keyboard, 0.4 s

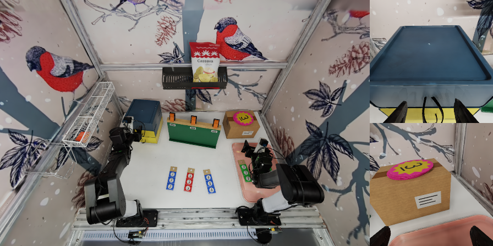R 409 772 482, 19 15 97, 97 9 -21, 96. L -289 685 543, 13 29 95, 99 1 -14, 53. Camera 899, -1 77 64, 100 1 0

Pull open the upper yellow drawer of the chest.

L> a8 f15 s10 i1 q2 j1
